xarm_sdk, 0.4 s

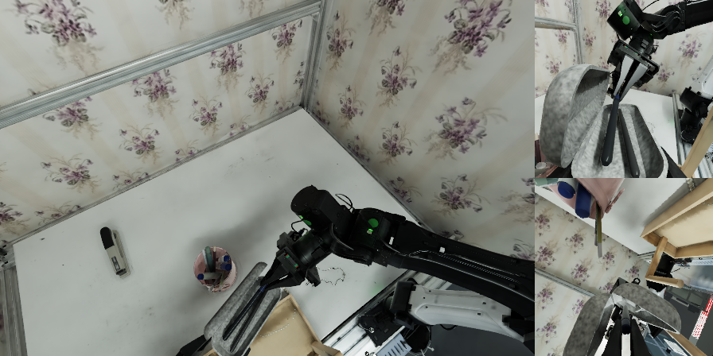R 215 -40 227, 0 89 -46, -85 -24 -47, 9. L 170 69 223, 31 -95 1, -95 -31 4, 65. Camera 151 1 757, 44 -28 -86, -54 -84 0
right.set_servo_cartesian([215.1, -40.2, 226.8, -134.8, 48.9, -37.0])
right.set_gripper_position(76)
left.set_servo_cartesian([170.0, 68.7, 222.9, 79.8, -87.7, 28.3])
left.set_gripper_position(576)

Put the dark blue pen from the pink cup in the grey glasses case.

right.set_servo_cartesian([214.5, -39.9, 226.2, -134.1, 48.5, -36.9])
right.set_gripper_position(25)
left.set_servo_cartesian([170.1, 68.7, 222.8, 79.4, -87.6, 28.7])
left.set_gripper_position(219)
